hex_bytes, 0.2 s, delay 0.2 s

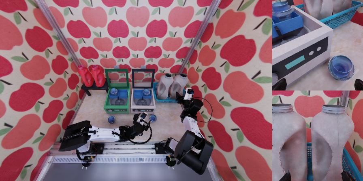R 385 547 422, 3 9 100, 100 -2 -3, 69. L 68 655 250, 56 35 75, 80 3 -60, 93. Camera 797, 0 77 64, 100 0 0

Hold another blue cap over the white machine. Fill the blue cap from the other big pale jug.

7C68D97E97AB7FC82C4817EF87B83C7D180D80300F
